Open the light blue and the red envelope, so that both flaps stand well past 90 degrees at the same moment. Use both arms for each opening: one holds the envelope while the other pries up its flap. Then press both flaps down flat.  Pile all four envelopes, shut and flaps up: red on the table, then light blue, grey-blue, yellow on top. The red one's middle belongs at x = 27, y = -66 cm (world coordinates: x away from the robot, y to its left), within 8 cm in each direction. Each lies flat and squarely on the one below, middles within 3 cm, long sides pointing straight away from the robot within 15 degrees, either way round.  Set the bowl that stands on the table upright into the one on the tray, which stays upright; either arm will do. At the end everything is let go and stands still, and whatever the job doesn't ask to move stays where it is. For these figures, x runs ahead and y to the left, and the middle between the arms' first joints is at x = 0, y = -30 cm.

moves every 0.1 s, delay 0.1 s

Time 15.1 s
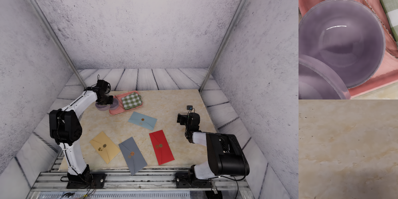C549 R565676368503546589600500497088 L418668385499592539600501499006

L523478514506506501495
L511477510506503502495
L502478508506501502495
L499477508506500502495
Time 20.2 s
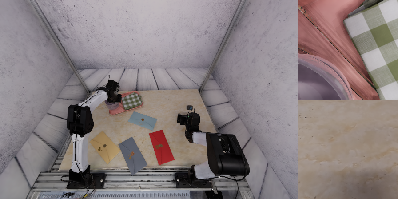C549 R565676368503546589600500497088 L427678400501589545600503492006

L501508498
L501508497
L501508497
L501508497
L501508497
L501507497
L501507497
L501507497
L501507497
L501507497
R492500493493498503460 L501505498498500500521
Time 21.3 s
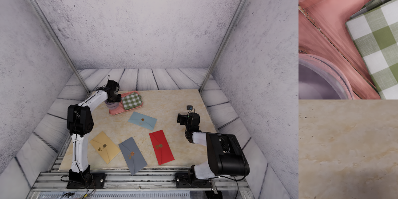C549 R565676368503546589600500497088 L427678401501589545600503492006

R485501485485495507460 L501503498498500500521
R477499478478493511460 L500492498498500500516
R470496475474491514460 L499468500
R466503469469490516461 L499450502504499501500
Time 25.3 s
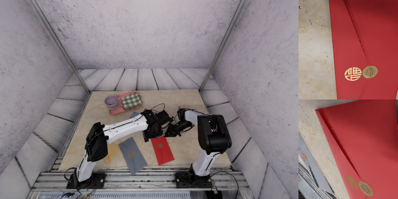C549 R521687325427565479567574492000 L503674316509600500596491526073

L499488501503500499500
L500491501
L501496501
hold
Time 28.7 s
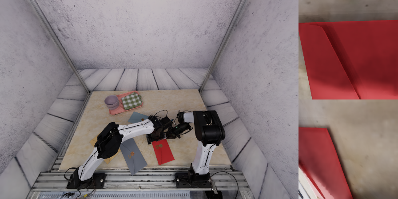C549 R522699327427564479567574492000 L507694320505600501596495526073

R501503500 L494520495497500504495
R501503500 L493520495496500505495
R501503500 L493520495496500505491
R501503500 L493518495497500504491
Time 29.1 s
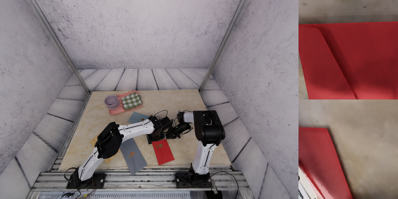C549 R522699327426564479567574492000 L507696320505600500596495526068

R501503500 L495510496498500503491
R501503500 L496507497498500502491
R501502500 L498506497498500501491
R501502500 L498506497499500501491
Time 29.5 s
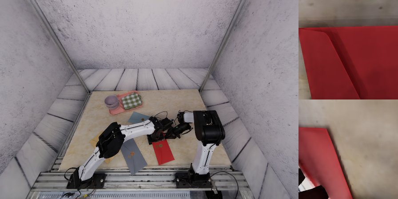C549 R522699327426564479566574492000 L506698319502600499596498526055

R501502500 L499506498499501501491
R501502500 L499506499499500500491
L501506499499500500491
L502506499499500499491
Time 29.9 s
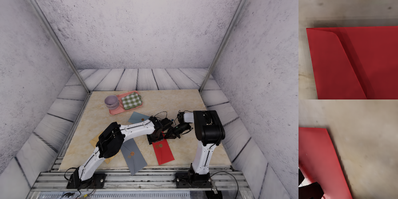C549 R522699327426564479566574492000 L505698319501600499596500527046

L503506500500501499491
L502506501500500499495
L502506500500500499495
L503506500500501499495
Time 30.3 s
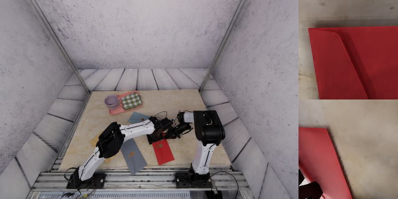C549 R522699327426564479566574492000 L505697319501600498596500527045

L503506500500501499506
L503506500
L502506501
L502506501
L502507500
L503506500
L503506500
L503506500
L503506500
L502506500
L502506501
L502506501
R501504501 L503506500
R502506501 L503506500
R503507501 L503506500
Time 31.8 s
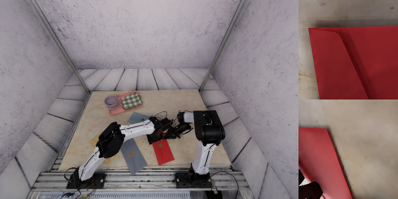C549 R522699327426564479566575492000 L505698319501600498596500527045

R503508501 L503506500
R503508501 L503506500
R503508501501499497500 L502506500
R503508500500499496500 L502506501
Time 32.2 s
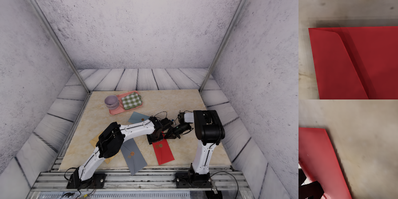C549 R522699327424562479564576491000 L505698319501600498596500527045

R504508500500499496500 L502506500
R504508500500499496500 L503506500
R504508500500499496500 L503506500
R503508501501499496500 L502506500
R504508501501499496500 L502506500
R504508501501499496500 L502506500
R504508500500499496500 L502507500
R503508500500499496500 L502506500
R504508500500499496500 L503506500
R504508500500499496500 L502506500
R504508500500499496500 L501503500501500495500
R503508500501499496500 L500500500503500490500
R503508501501499496500 L501497500505501484500
R504508501501499496500 L502494500507501479500
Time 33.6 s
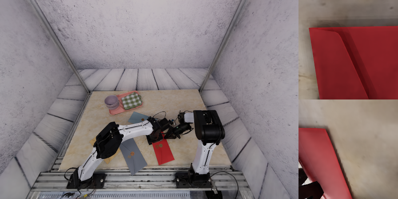C549 R522699327424561479564576490000 L505698319506600501596493527045

R504508500500499496500 L502492500507501477500
R504508501501499496500 L502491500507501475500
R504508501501499496500 L501490500507502475500
R505508501501499495500 L501489499507502475500
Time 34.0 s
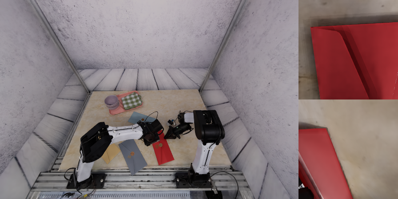C549 R522699327424561479564576490000 L505696319530595509591469526045

R504508500501498495500 L501489499507502476500
R504508500501498495500 L501488499507502477500
R505508500501499495500 L501489499505502482500
R505508501501499495500 L502489500504502487500
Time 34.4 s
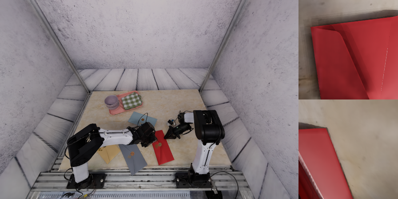C549 R522699327424561479564576490000 L504695319552584515581446523045

R505508501501499495500 L501491499502502492518
R505508501501499495500 L501492499501501495518
R505508501501499495500 L500493499500501498512
R505508500501499495500 L496498498
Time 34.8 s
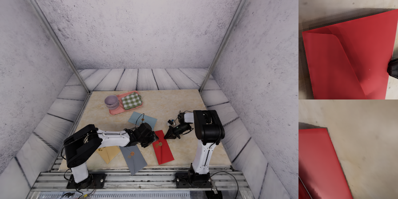C549 R522699327424561479564576490000 L506693319560578517576438520061

R505508500501499495500 L496498497
R505508500501499495500 L496498498
R505508500501499495500 L498497498497500506500
R504508500501499495500 L501496500495500512500
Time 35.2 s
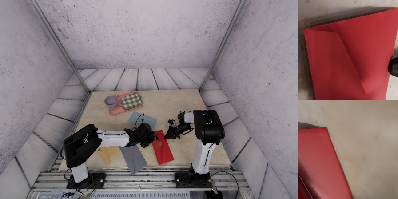C549 R522699327424561479564576490000 L505693319559579516576439521061

R504508500501498495500 L503499502494500518500
R505508500501499495500 L506500504494501521500
R505508501501499495500 L504504504494501524500
R505508501501499495500 L500507500494501527500
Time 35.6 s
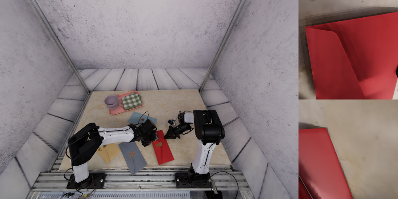C549 R522699327424561479564576490000 L506693319545589509585454525061

R505508501501499495500 L496508500494501528500
R505508501501499495500 L493509499494501528500
R505508501501499495500 L492509500494501527495
R505508500501499495500 L493508500495501526495
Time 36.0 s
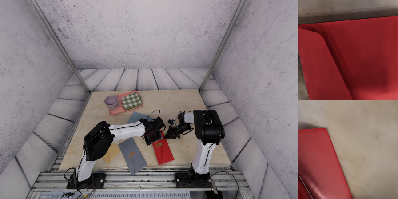C549 R522699327424561479564576490000 L507695319522598501594479527061

R505508500501499495500 L493504500497501519491
R505508500501499495500 L493501499499501512491
R504508500501498495500 L495499500501501506494
R504508500501498495500 L500498503503501503500
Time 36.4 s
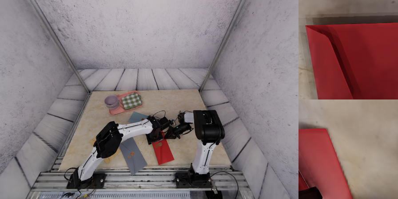C549 R522699327423561479564576490000 L504696318504600496596497528050

R505508501501499495500 L505498505504501501500
R505508501501499495500 L507498506504501500500
R505508501501499495500 L507499506504501499500
R505508500501499495500 L505500504
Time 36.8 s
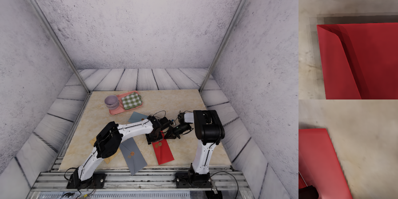C549 R522699327423561479564576490000 L504696318502600497596499527049

R505508501501499495500 L503501503
R505508501501499495500 L502501502
R505508500501499495500 L502501502
R505508500501499495500 L502500501
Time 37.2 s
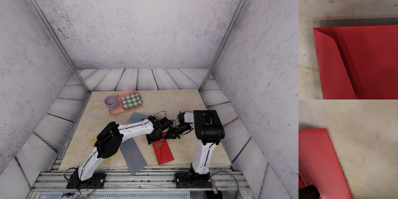C549 R522699327423561479564576490000 L504696318502600498596499527049

R505508500501499495500 L502499501
R505508500501498495500
R504508500501498495500
R504508500501498495500
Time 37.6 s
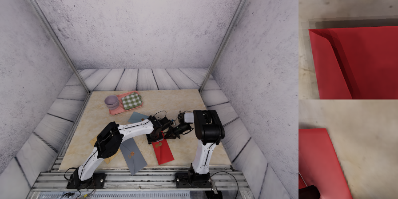C549 R522699327423561479564576490000 L505696319502600498596498527049

R505508501501499495500
R505508501501499495500 L497498498
R505508501501499495500 L493495497500500498500
R505508501501499495500 L492492496
R505508501501499495500 L491487495
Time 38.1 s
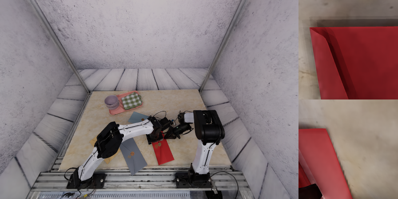C549 R522699327423561479564577490000 L504697319503600499596498526049

R505508500501499495500 L492481496
R505508500501498495500 L491479496
R505508500501498495500 L490478496
R505508500501498495500 L488479496
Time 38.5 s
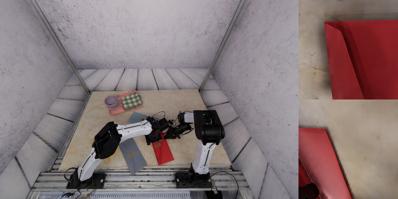C549 R522699327423561479563577490000 L502696318503600499597498526049

R505508501501499495500 L488482496500499499495
R505508501501499495500 L487484496500499499495
R505508501501498495500 L488486497500499499491
R505508501501498495500 L487487497500499499491
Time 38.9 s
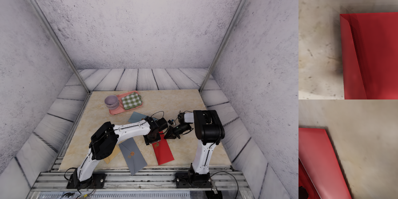C549 R522699327423561479563577490000 L500694316503600499597498525043

R505508501501498495500 L489487499500499498491
R505508501501498495500 L490488500501499498491
R505508501501498495500 L491488500501499497491
R505508501501499495500 L492488500501499497491
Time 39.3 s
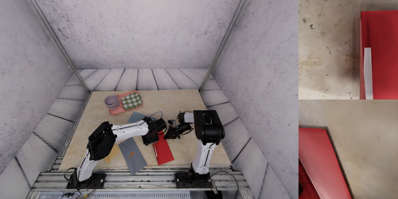C549 R522699327423561479563577490000 L497694315501600498597499525030

R505508501501498495500 L491488500501499497494
R505508502501498495500 L490488500501499497500
R505508501501498495500 L489488499
R505508501501498495500 L489488499
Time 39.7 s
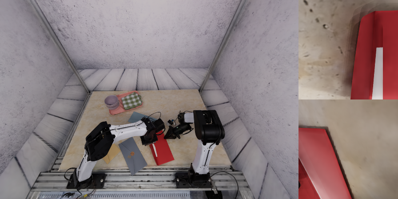C549 R522699327423561479563577490000 L495694314502600498597499525023

R505508501501498495500 L490488499
R505508501501498495500 L491489500501499497500
R505508501501498495500 L492490500
R505508501501499495500 L493490500
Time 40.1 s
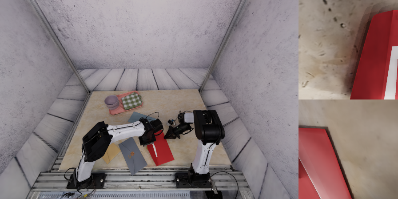C549 R522699327423561479563577490000 L492693314502600498597499525023

R505508501501499495500 L495490501
R505508501501498495500 L497489501
R505499501501498495500 L498483502
R505490501501498495500 L499478502
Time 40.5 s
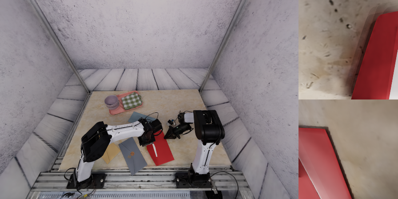C549 R522699327423561479563577490000 L492694314502600498597499525023

R505479501501499495500 L499473502
R505468501501499495500 L501468503501499497500
R497459511507501493500 L500461502501499497500
R486452521512504493500 L498457501
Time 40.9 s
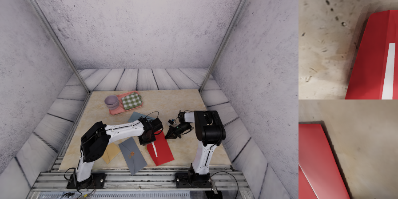C549 R524698327427566479568573492000 L493690314503600499597498525023

R474457534519508492500 L492452507500494498500
R466467544525511491500 L486448513500490499500
R464477552528513490500 L475456528501480499540
R464482555530515490500 L465466538501471499540
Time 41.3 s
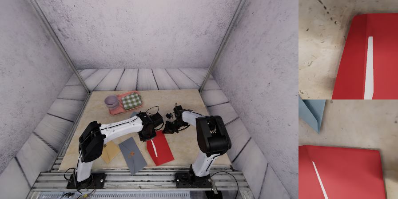C549 R518691336436577495577564504000 L493680318505600500596495529031

R466483558531516491500 L459476544501465499533
R466480560533517492500 L459480548501463498512
R466477562535517493500 L463481548502463497507
R466476562535516494500 L466484548502463497500
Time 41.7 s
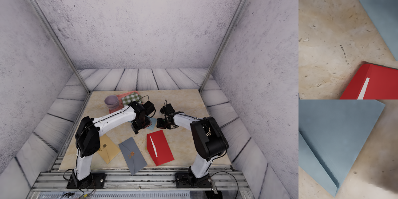C549 R509692350450584522587549512000 L484674334506600503582493557073

R472479554531514495500 L467489546501463497500
R477480548527513497500 L467495544499464498500
R484476538520510500500 L471499536498468499500
R487472529514506504500 L475498528498473499500
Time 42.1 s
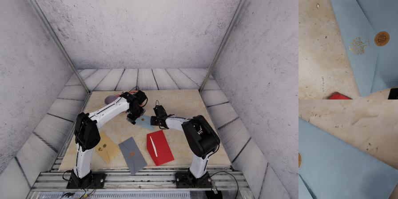C549 R503693362463580547593535514000 L476670351509599509557488581073

R489471522510504505500 L484499513498482500500
R489473516507502506500 L491499503498489500500
R489476512506501506500 L495500498498494500500
R488477510505501506500 L496500498498495500500
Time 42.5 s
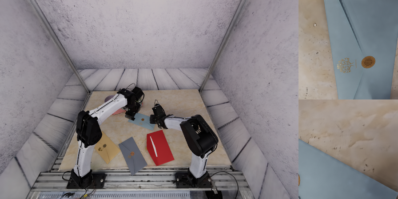C549 R503691366466578553594532513000 L472669357508599510543487589073

R489479509504500506500 L496500498498496500500
R491483505503500505500 L496500498498496500500
R495489502502499503500 L497500498499497500500
R497493499 L497500499
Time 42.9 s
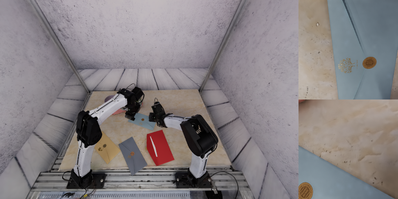C549 R501688369465575556593535512000 L472670356508599509541488590073

R497493499 L498500500
R498494499
R499496499
hold
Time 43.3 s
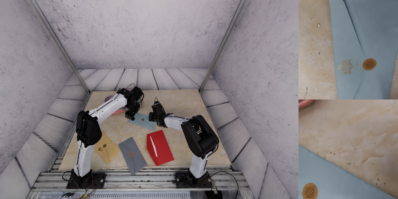C549 R500686369463573557592536513000 L471670357508599509539489591073

hold
R501502499
R501502499
R501502499
R501502499
R501502499
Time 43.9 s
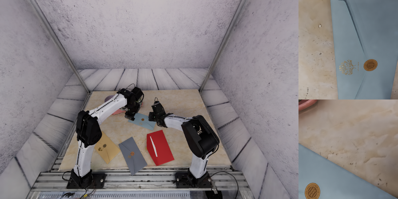C549 R500686369463573557592536514000 L471670356507599509539489591073

R501502499 L500498500
L500498500
L500498500
R501502499 L501498500
R501502499 L501497501
L501497501
R498513500 L501512503499500501500
R496524500 L501527506497500502500
R496525500 L501528506497500502500
R496531499 L500542508495499503500
R497531498 L499550508493499504500
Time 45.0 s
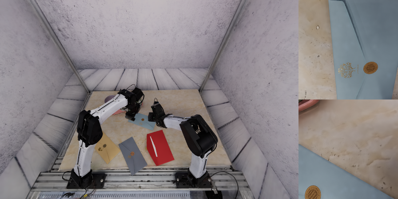C549 R499688370462572557592537515000 L472673357507599508539490591073

R497529500 L499553510493499504500
R498524499 L500551508494499503500
R500519499 L501545508496499502500
R501514499 L502536507
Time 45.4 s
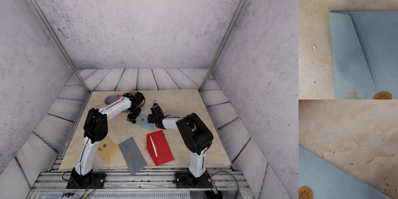C549 R498693370462573557592536515000 L471687359502600502539498592073

R501513499 L501534505
R502514498 L500534502
R502515497498501499500 L499534501
R502514497498501499500 L499528500
